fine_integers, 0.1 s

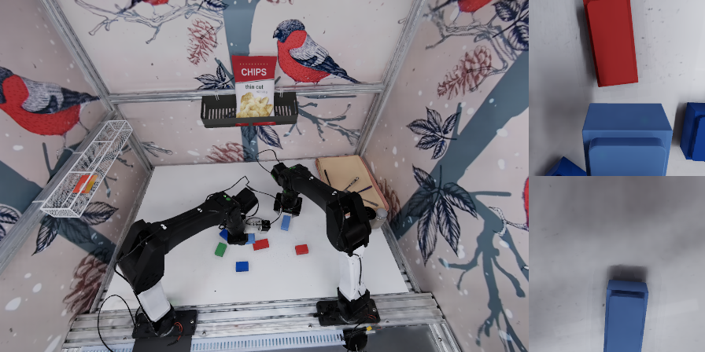R 347 -131 90, 0 5 -100, -29 -96 -5, 51. L 244 48 98, 2 -12 -99, -100 -4 -2, 31. Camera -125 -28 871, 66 -2 -75, -5 -100 -2
34703,-13120,8968,-30570,4497,138,5119,24375,4778,9773,22092,-21293,1482,3108

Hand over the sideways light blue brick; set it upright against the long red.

34872,-13690,8773,-30893,4846,206,5228,24348,6416,9064,24036,-20213,-218,2004
